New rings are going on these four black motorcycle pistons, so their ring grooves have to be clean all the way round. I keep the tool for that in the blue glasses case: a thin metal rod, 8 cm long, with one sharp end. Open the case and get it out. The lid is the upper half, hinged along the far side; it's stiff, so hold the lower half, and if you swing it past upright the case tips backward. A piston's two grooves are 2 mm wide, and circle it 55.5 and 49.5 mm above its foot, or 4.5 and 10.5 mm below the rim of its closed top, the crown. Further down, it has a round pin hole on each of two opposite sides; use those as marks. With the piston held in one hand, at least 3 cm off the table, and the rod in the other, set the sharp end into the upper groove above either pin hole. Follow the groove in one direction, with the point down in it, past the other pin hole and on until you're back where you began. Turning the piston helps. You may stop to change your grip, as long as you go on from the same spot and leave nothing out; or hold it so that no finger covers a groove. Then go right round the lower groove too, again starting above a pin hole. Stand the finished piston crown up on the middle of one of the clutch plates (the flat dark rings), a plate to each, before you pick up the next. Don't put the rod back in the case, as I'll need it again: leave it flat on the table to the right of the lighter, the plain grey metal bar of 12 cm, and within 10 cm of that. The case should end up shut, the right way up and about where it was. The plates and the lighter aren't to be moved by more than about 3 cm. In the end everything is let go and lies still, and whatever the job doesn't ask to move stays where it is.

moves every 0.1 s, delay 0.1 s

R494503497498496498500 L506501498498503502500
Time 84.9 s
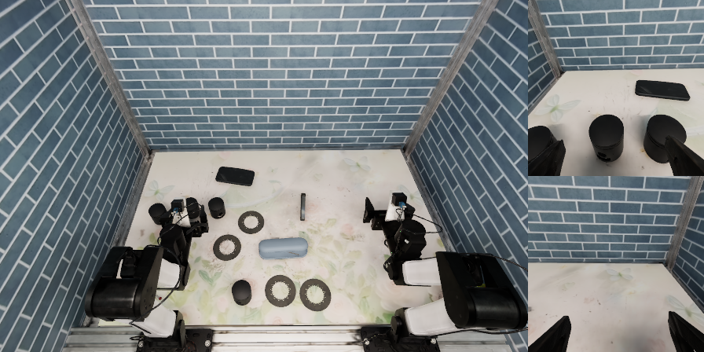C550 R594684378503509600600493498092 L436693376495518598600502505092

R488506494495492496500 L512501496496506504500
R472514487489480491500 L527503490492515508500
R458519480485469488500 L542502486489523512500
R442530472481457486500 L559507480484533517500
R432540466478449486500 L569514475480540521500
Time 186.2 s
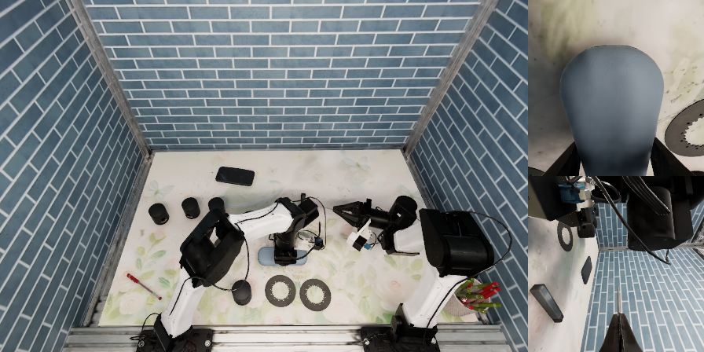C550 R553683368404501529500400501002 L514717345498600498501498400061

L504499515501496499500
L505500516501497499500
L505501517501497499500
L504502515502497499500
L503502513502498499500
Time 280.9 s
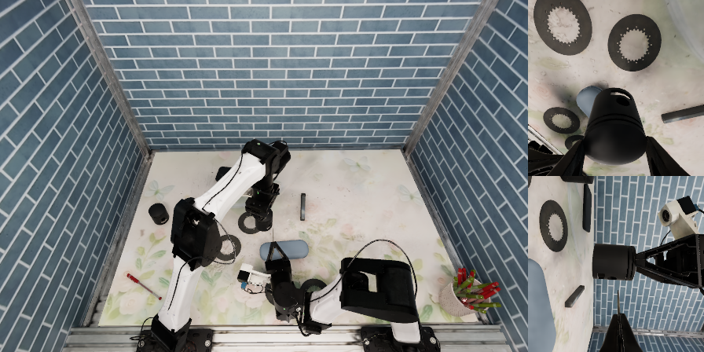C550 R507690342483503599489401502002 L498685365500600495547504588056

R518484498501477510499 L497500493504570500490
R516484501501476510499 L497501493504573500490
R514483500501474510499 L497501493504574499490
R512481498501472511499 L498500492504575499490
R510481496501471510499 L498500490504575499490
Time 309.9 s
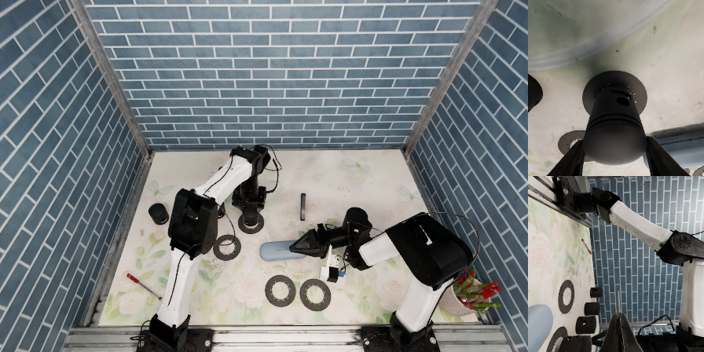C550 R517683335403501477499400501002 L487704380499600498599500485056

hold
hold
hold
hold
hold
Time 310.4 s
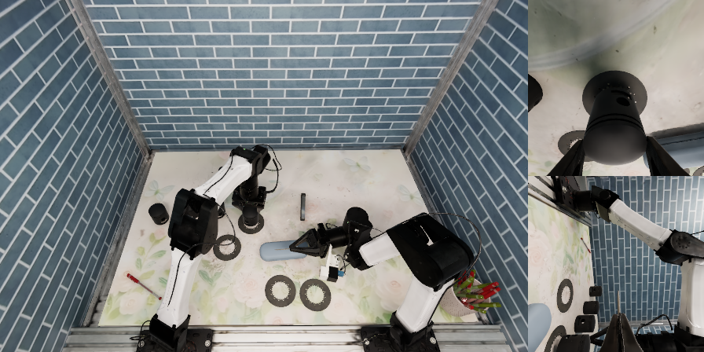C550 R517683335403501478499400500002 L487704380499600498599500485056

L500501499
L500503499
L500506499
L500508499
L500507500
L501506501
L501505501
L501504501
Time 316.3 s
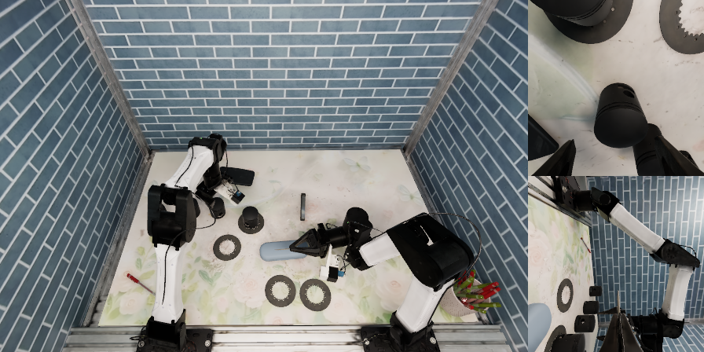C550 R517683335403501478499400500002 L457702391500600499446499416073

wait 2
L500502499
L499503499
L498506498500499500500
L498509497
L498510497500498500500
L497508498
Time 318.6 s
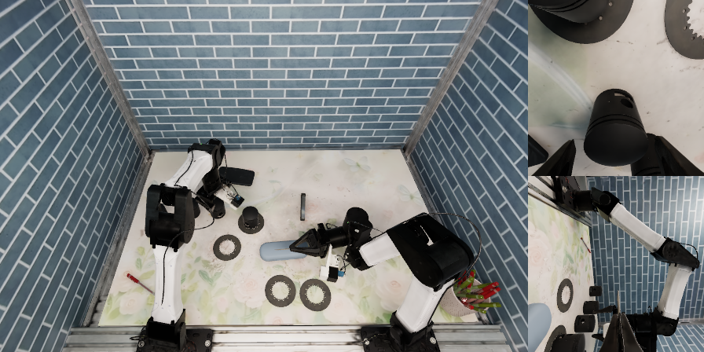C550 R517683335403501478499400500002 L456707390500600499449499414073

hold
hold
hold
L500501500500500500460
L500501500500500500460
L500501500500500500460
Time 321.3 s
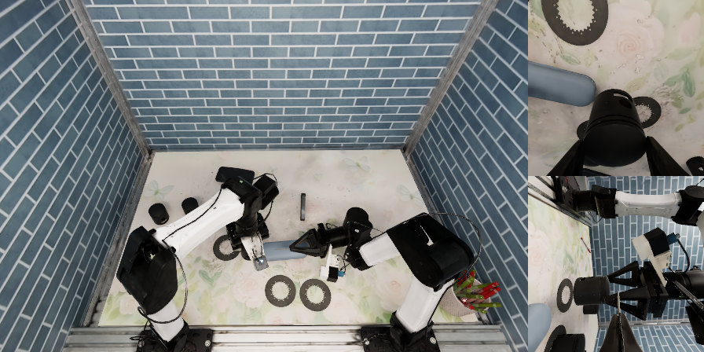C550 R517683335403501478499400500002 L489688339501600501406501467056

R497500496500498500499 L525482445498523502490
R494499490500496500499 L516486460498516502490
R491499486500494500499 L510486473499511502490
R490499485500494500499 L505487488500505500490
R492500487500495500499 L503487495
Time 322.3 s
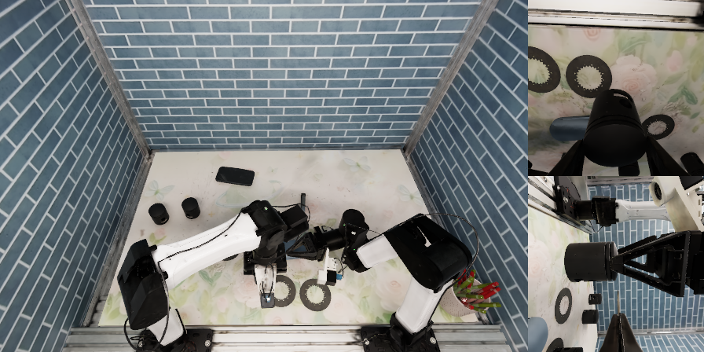C550 R515683331404500473499400500002 L499683320499600499400499495056

R498500497 L500495499
L499497499
hold
hold
hold
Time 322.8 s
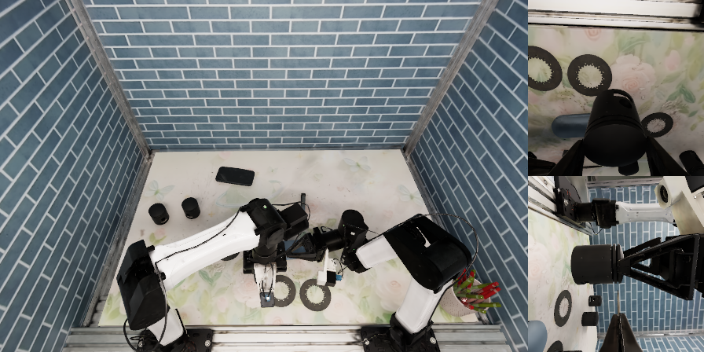C550 R514683330404500472499400500002 L498682319499600499400499495056

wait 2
R498500498500499500499
R497500495500498500499
R497500495
R497500495500498500499
R498500496
R499500498
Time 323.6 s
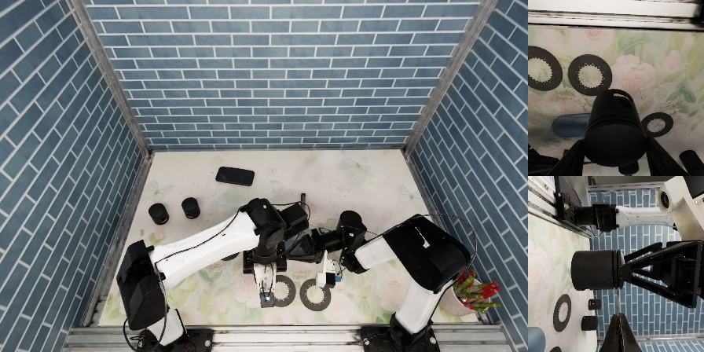C550 R513683329405500470500400500002 L498682319499600499400499495056

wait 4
R500500499
R499500498500499500499
L501500500501491500490
L501500500500482500490
L501500500501466500490
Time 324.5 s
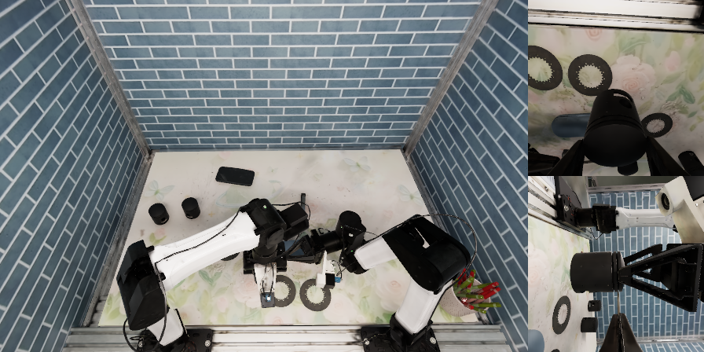C550 R513683328405500469500400500002 L498682319499600499401499489056

L500500501501453500490
L500500501501444500490
L500500501500439500490
R500501499 L500500501500437500490
R500501499500499500499 L500500501500435500490
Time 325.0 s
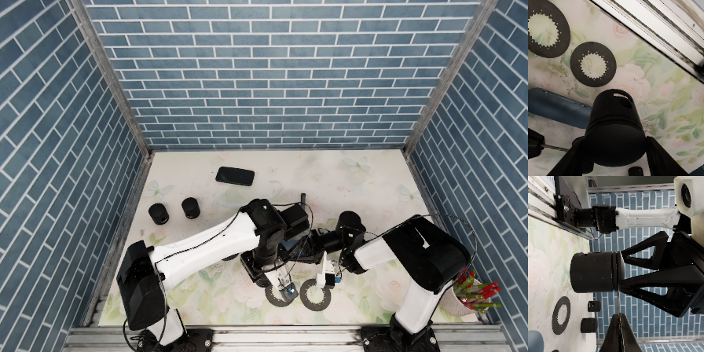C550 R513683328405500469500400500002 L499682319499600499425499434056

R500501499 L500500501500435500490
L500500501501435500490
R500501499 L500500500501435501490
L500500500501434501490
R500501499500499500499 L500500501501434501490
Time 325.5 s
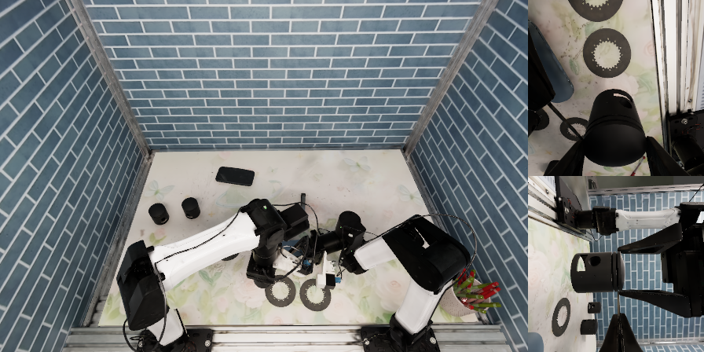C550 R513683327405500468500400500002 L499682319499600499491499400056

L499500501501434501490
L499501501500434501490
L499501501500434501490
L499501501500435501490
R499501500 L499501501501435501490
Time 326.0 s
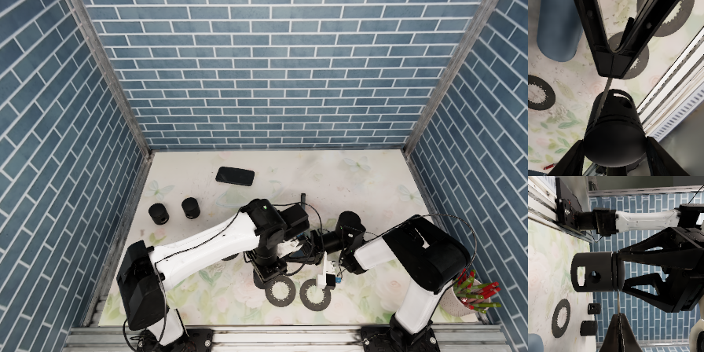C550 R513683327406500467500400500002 L499682319499600499563500423056

L500501501501434501490
L499501501500434501490
L499501501500434501490
L499501501501434501490
R500501501 L499501501501435501490
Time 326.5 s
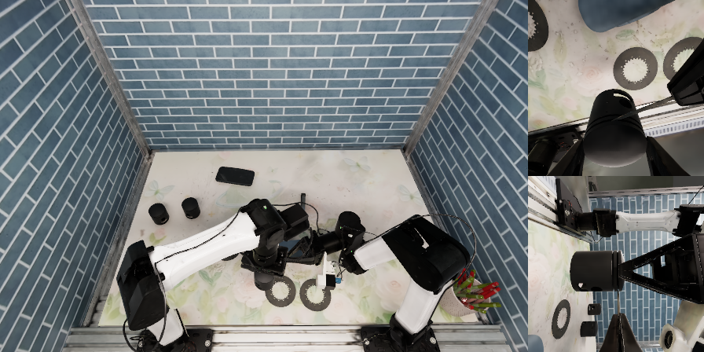C550 R513683327406500467500400500002 L499682319499600498599500489056

R500501502 L499501502501434501490
L499501502501443501490
L499501502501452501490
L498501502501468501490
L498501502501481501490
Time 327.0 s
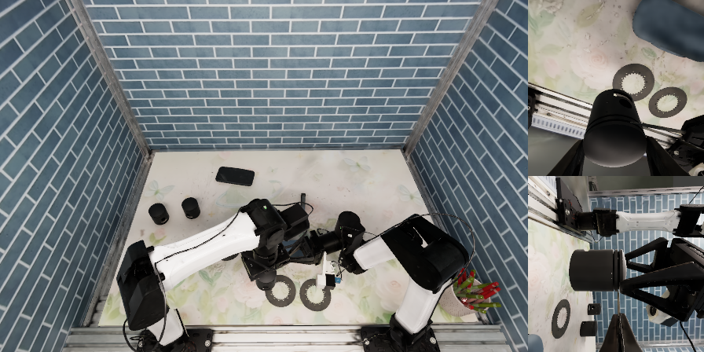C550 R513683327406500467500400499002 L500682319500600498588501547056

L498501502501490501490
L498501502501494501490
L498501502501496501490
L498501501501497502490
L497501501
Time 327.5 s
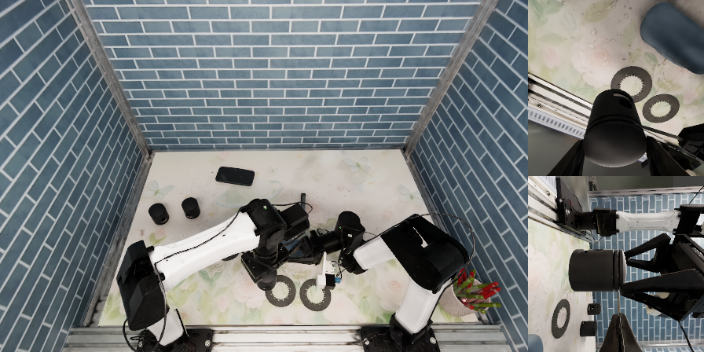C550 R513683327406500467500400499002 L500682319500600498582501557056

L497501502
L497501502
L498501501
L498501501
L498501501
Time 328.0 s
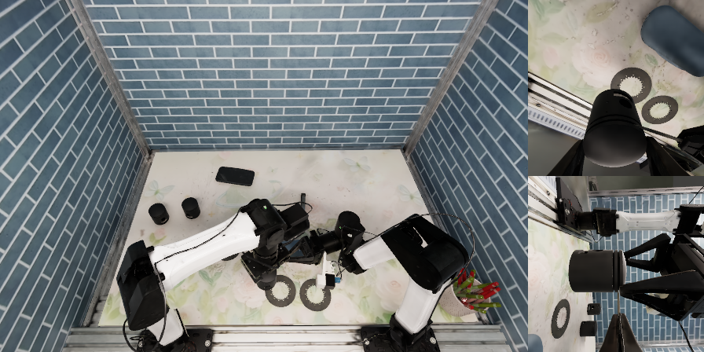C550 R513683327406500467500400499002 L500682319500600498581501558056

L498501501
hold
hold
hold
R506500504499503500499
R511499509499506500499
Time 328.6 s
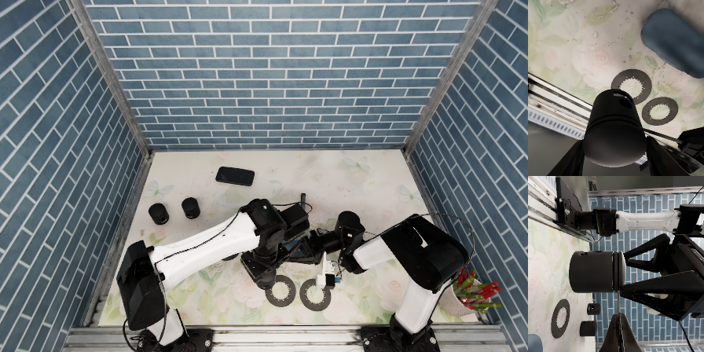C550 R513683327406500467500400499002 L499682319499600499581501558056

R518500512499509500499 L500501504500504500490
R523499512500511500499 L500501508499507500490
R523496511502515501499 L501501515499513499490
R521492511504518502499 L500502523499517499490
R516491512505525502499 L500504530499524500490
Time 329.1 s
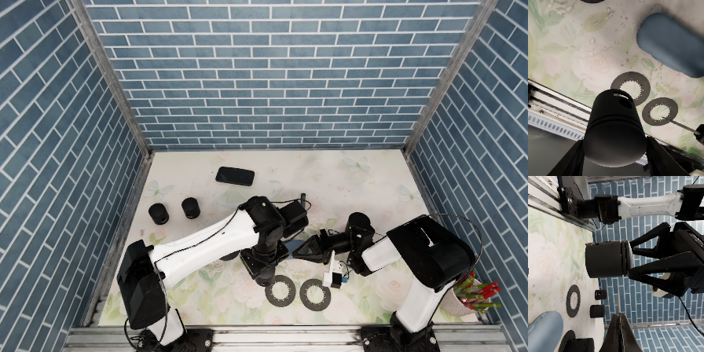C550 R521686331402501480498400505002 L499681323499600500586500552056

R512491514505530502499 L500506534498530500490
R507490515506534502499 L501506535498536500490
R503489517506536502499 L501505535498539500490
R499488518506537502499 L501505533499541500490
R498488519506538502499 L501505532499542500490
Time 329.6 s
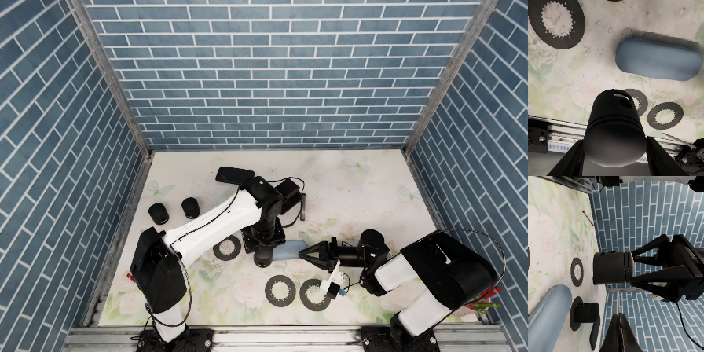C550 R523687332401505515496400505002 L498682337499600500598501517056

R498488521506539503499 L500505530498543500490
R499488523505541503499 L500505529498544500490
R500487524505541504499 L500505528498545500490
R502484525506542505499 L500505526498545500490
R502483526506542506499 L500505525499546500490
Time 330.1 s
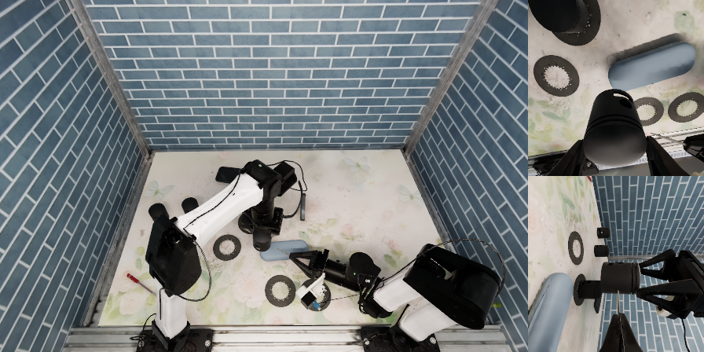C550 R517689332411508545493400504002 L498682348499600500596501473056

R501483526505542506499 L500506525499546499490
R499479526506542508499 L500506523498546499490
R499476525506542509499 L501506523498547499490
R499479522505541509499 L502506521498547499490
R499480520504540508499 L502506519498548499490
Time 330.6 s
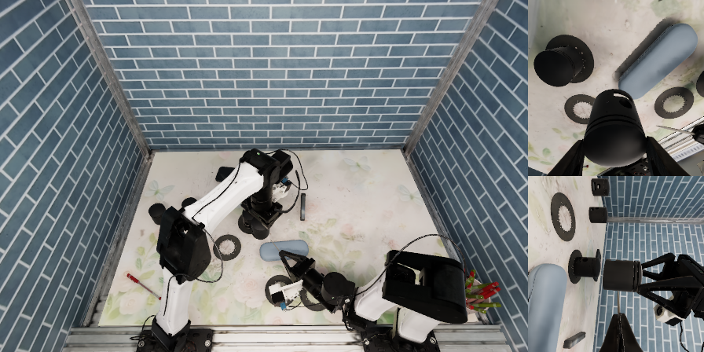C550 R509690336439507579491400501002 L497683358498600500565501424056

R499484517503538507499 L502505517498548499490
R499488515502537506499 L502505516498548499490
R497492515501536504499 L501506515498548499490
R495494516501535504499 L501507514498548499490
R497494516501531503499 L502507511497544499490
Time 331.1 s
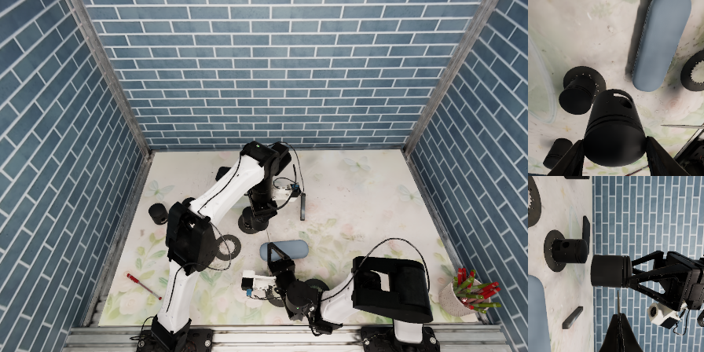C550 R501687342474502596496400500002 L496683365498600501515501401056

R499496516501527502499 L503506509497540499490
R503497514501521501499 L503506506497533498490
R503496513501517502499 L503506504497526498490
R505496511500512502499 L502506503498517498490
R506494511500509503499 L503506503498510498490
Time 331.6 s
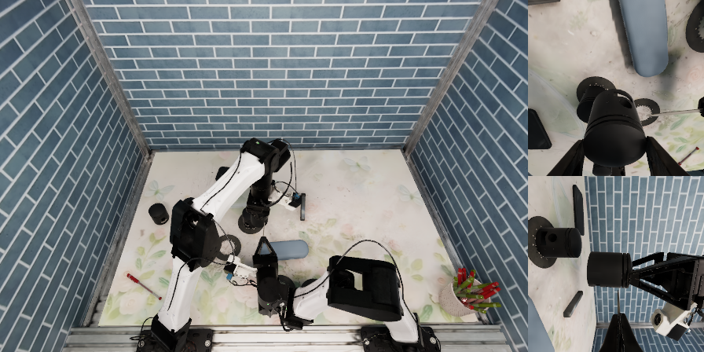C550 R498687346494501600495400500002 L496683367497600501479500402056

R507494508500506503499 L504507503498506498490
R505494505501504504499 L504507503498503498490
R504493503501503505499 L504507502498502498490
R503492503501503506499 L504507502498501498490
R503492503501503506499 L504506502498500497490
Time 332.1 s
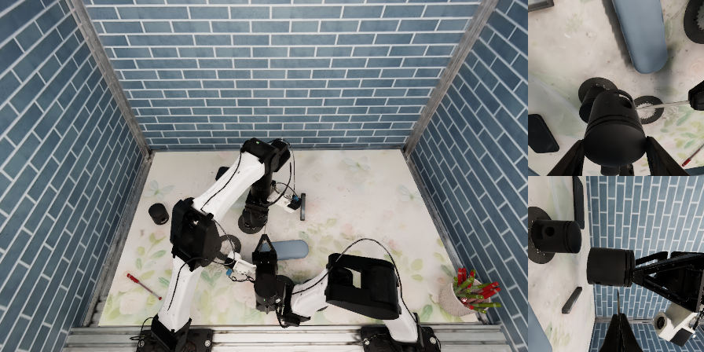C550 R499688348498501600492400501002 L496684367497600500472499404056

R503492503501503506499 L504504502498500497490
R503493502501502506499 L504502501
R502493501501502505499 L504500500
R501495500501501504499 L503499500
R500496500501501503499 L502499500
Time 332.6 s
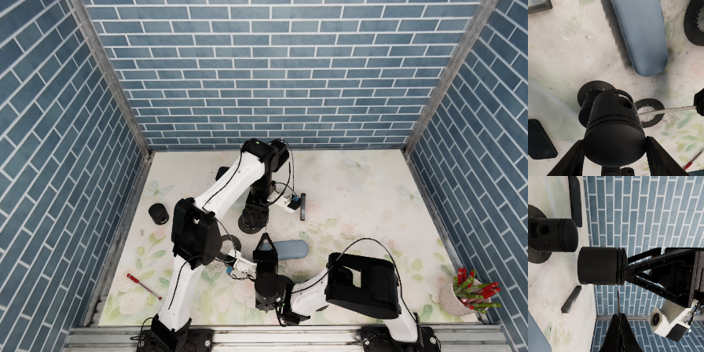C550 R500687348501501600496400501002 L496685367499600498473498404056

R500497500
hold
hold
hold
hold
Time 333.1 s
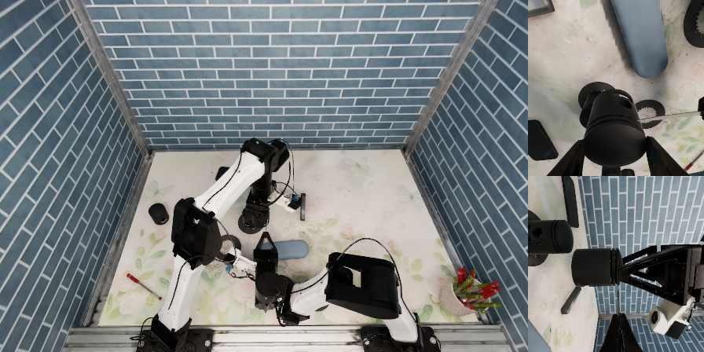C550 R500685348501500600499400500002 L497685367499600499473498404056

R499502500
R499502500
R499502500
hold
hold
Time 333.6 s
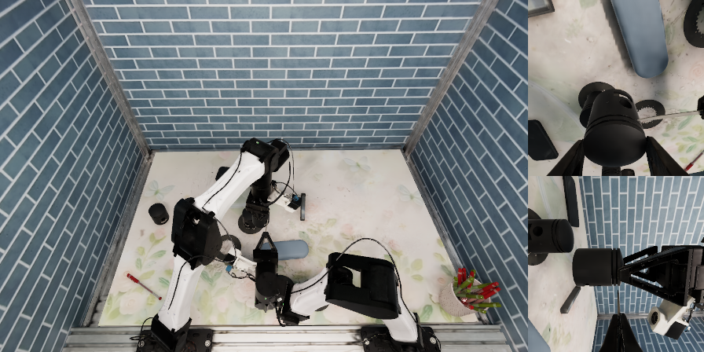C550 R500686348501500600497400500002 L497685367499600499473498404056

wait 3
R500501500
R499501503500498500499
R497500505500497500499
R498500506500497500499
R497500506500497500499
R496500504500496500499
R497500503500497500499
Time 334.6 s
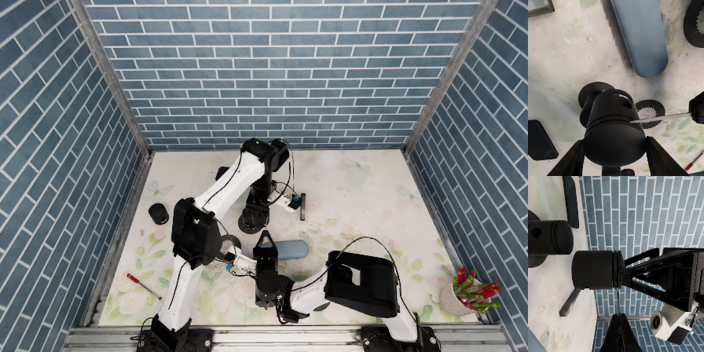C550 R500686350500500600497400500002 L497685367499600499473498404056

R497500502
R498501501
R498500501
R498500501
R498500500
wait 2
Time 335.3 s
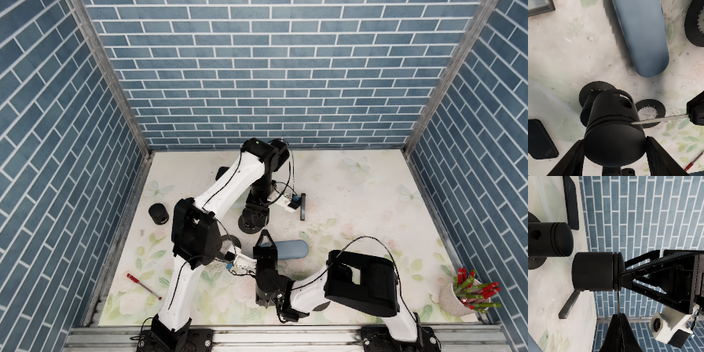C550 R499686351499500600497400500002 L497685368499600499473499404056

hold
L500500499500492500490
L501500499500483500490
L500500499500468500490
L500500499500456500490
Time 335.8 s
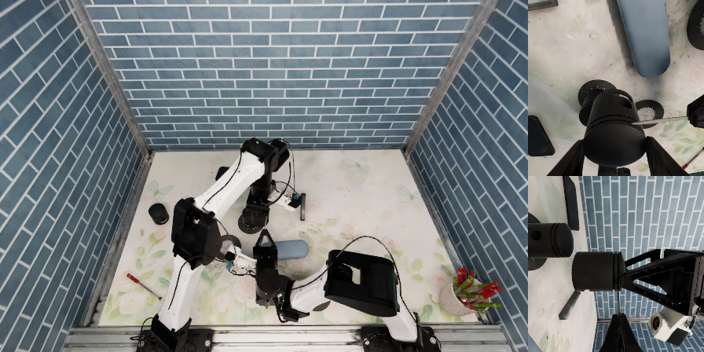C550 R499686351499500600497400500002 L496685368499600499480499402056

L501500499500447499490
L501500499500442499490
L501500499500440499490
R501499499 L502500498500439499490
L502500498500439498490
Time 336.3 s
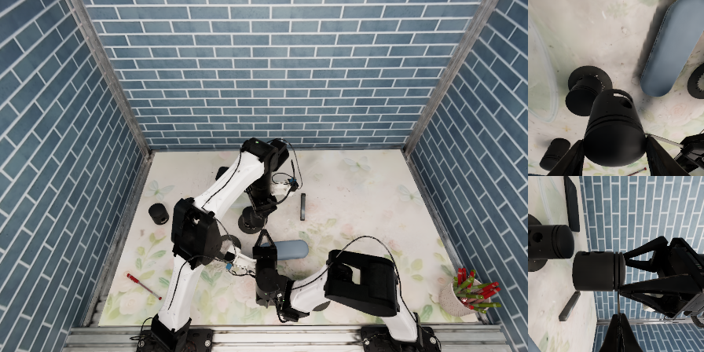C550 R499686351498500600497400500002 L496685368497600500547501412056

R501499499 L502500499500439498490
L502500498500439498490
R501499499 L502500499500438498490
L502500499500446498490
R500499498 L502500499500454498490
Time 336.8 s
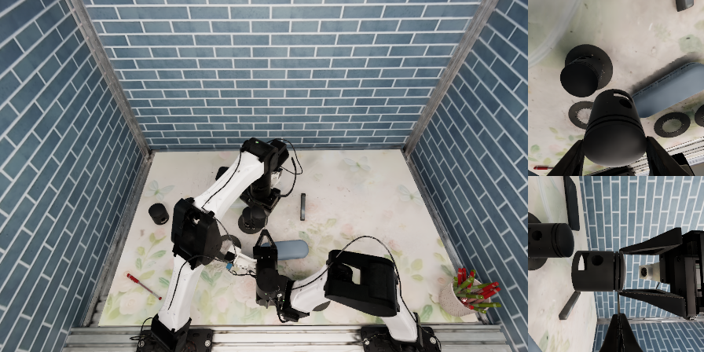C550 R499686351499500600497400500002 L496685368497600499593502463056

R499499498 L503500499500469498490
L503500499500481499490
L503500499500490499490
L503500500500494499490
L503499500500496498490
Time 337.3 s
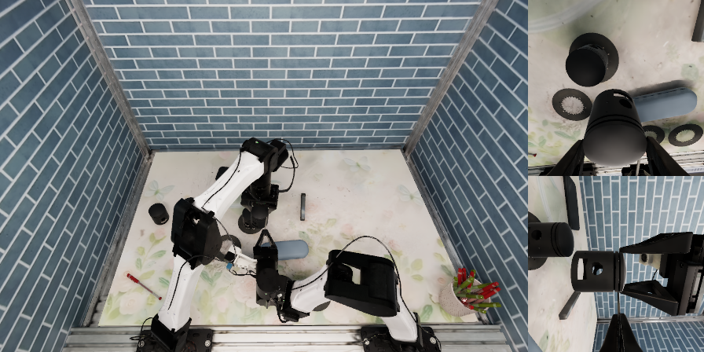C550 R499686351499500600497400500002 L496685368497600499599502486056

L503500500500497498490
L503500500
L503500500
L503500500
L503500500
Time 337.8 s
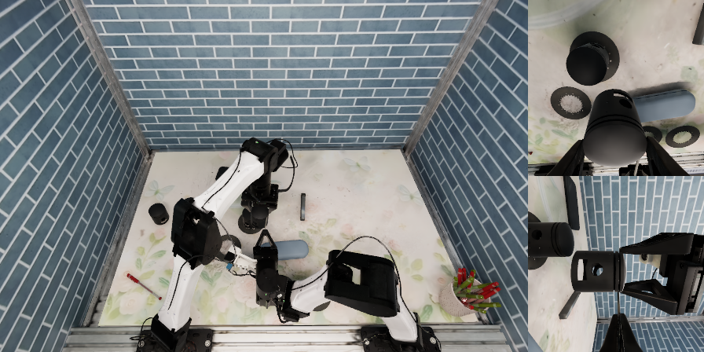C550 R499686351499500600497400500002 L496685368498600498599502489056

L502500500
hold
R499499500 L501500499500492499490
R499498499 L501500500500483500490
R500498499 L501499500500466500490
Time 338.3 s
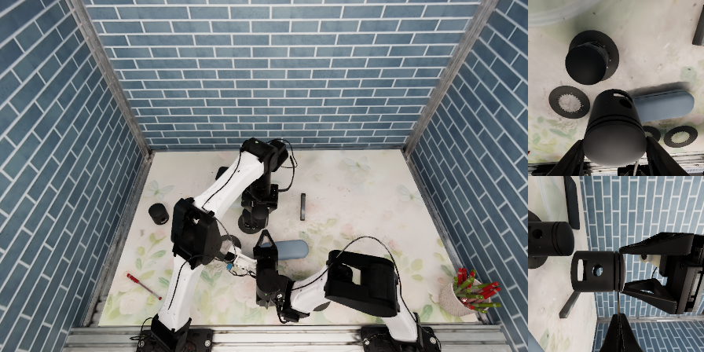C550 R500686350499500600497400500002 L496685368498600498600502495056

R499498499 L501498500501453500490
R499498499 L501498500501444500490
R499497500 L500498500501439500490
R499498500 L499498499500437501490
R500498501 L498499497499436501490
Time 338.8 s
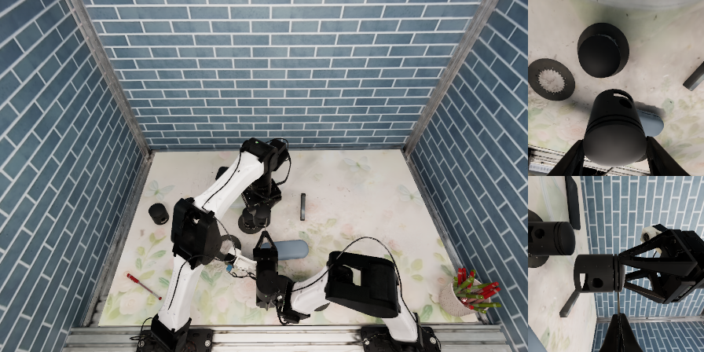C550 R499686349498500600497400500002 L497685369501600500584500555056

R501498502 L496499496498435502490
R503498502 L494498495498435503490
R505498503500503501499 L492499494497444504490
R505499502500504501499 L491499495498453505490
R505499501500504501499 L489499495498469506490
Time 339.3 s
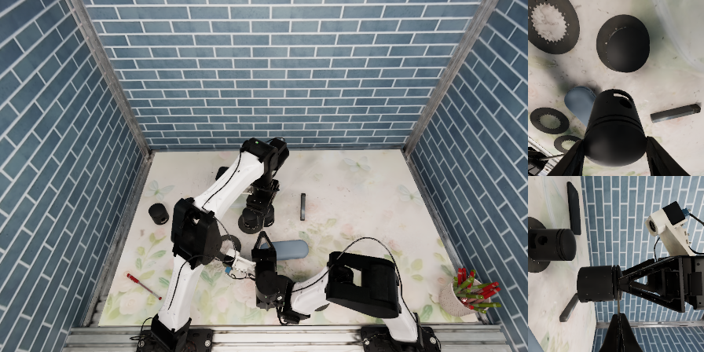C550 R498686349495500600496400500002 L499685369504600499527500596056

R504499501500503501499 L489499495499482506490
R504499501500503501499 L488499496499491507490
R503499501 L488499496499496507490
R502499501 L488499496499498507490
R501499501 L488499496500499507490
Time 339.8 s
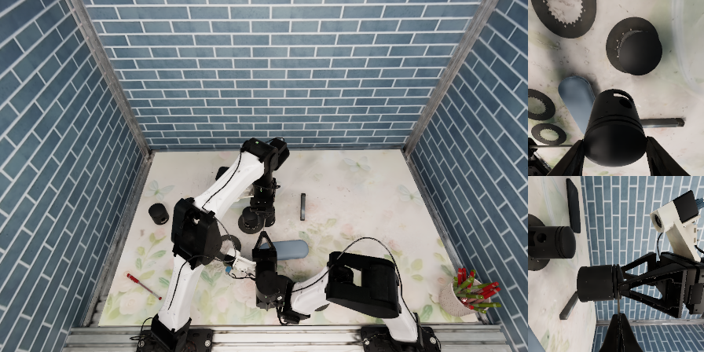C550 R498686349497500600496400500002 L500685369505600499512501599056

L488499496499500506490
L489499496499500505490
L490499495499501505490
L493499496499501503490
L496499497
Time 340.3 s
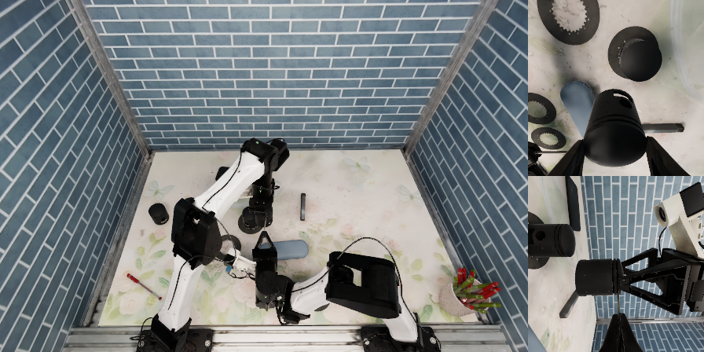C550 R499686349498500600496400500002 L498685369501600499511501599056

L497499497
L498499498
L499499498
L499499498
L499499498
hold
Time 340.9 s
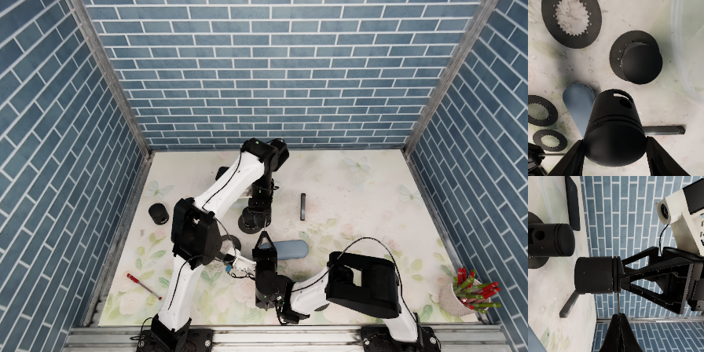C550 R499686349499500600497400500002 L497685368499600499511501599056

hold
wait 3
R504500496500501500499
R508500491500503500499
R510500485500500500499 L501500499499506500490
R511500480500497500499 L501500498499513500490
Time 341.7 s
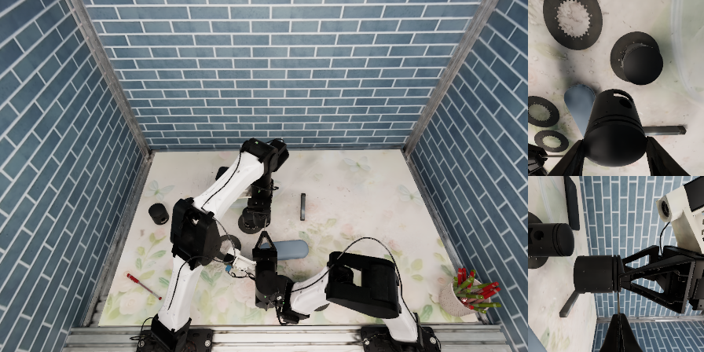C550 R499685349499500600497400500002 L497685368499600499512501599056

R515500478499492499499 L501500497500525500490
R516501478499487498499 L501500498501535500490
R519503481499481498499 L503499497502549499490
R518505484500476498499 L505494497504559497490
R516506486500473498499 L506492495505567496490
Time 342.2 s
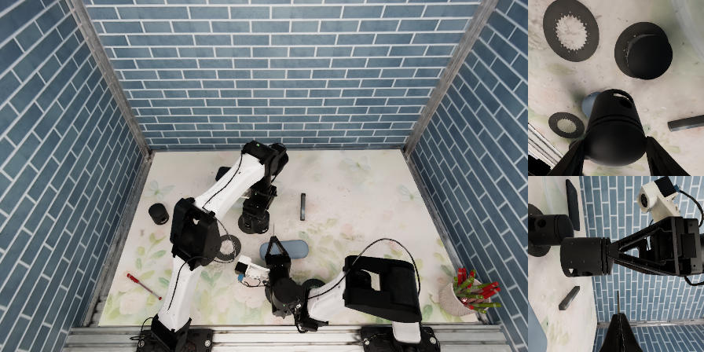C550 R508684343485500599498400500002 L495687363497600492553508584056

R514505488500471499499 L507491496505570495490
R513503491500470500499 L508492497506572494490
R511503490500468500499 L509494498506573494490
R509503488500467499499 L510496497506575494490
R507504486499465499499 L511495497506575493490
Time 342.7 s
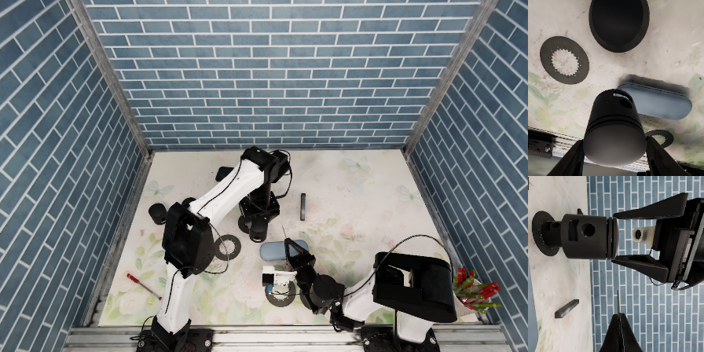C550 R517684343456500590498400499002 L495685355495599491599506514056

R505505484499464499499 L512495496506576492490
R503506482499463498499 L512494495506576492490
R501508479499461498499 L512494493507576492490
R499509477499460497499 L513494492507577492490
R498510474498459497499 L513495490507577492490
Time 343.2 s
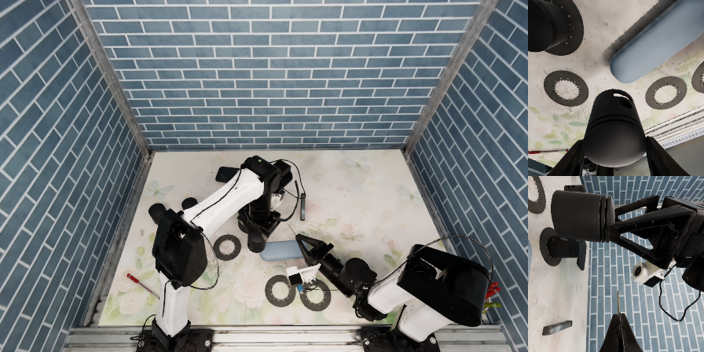C550 R524683345429498570500400498002 L494684345494599491571498429056

R496510470498458497499 L514495490506578492490
R495511468497456497499 L514496489506578492490
R494511467497456497499 L514496488506579492490
R492511469496456497499 L514496485506580492490
R493513468495456496499 L514495483506581492490
